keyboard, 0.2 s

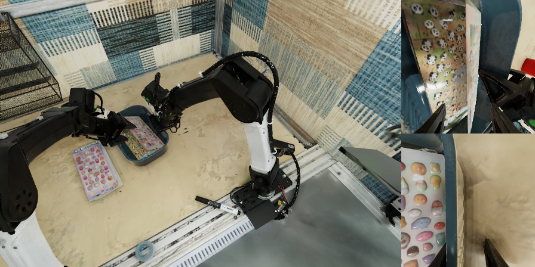R -164 678 514, -37 90 23, 79 17 59, 41. L -257 621 451, 51 77 38, 60 -64 48, 53. Camera 701, 0 81 58, 100 0 0

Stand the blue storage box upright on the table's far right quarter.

R> a1 r1 w2 L> x1
